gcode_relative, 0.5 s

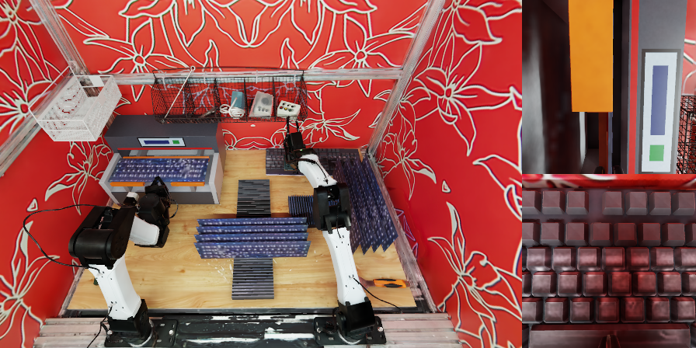R 633 -203 38, 59 -4 -80, -3 -100 3, 0. L 471 333 139, 96 29 -1, 1 -1 100, 2. Camera -125 -60 873, 64 1 -76, -1 -100 -2

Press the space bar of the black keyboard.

T1 G91 G1 X-0.5 Y-0.5 Z-2.6 A0.1 B0.1 C-0.2 S0.0
T2 G91 G1 X-19.9 Y1.5 Z9.1 A0.1 B-1.8 C0.4 S36.9
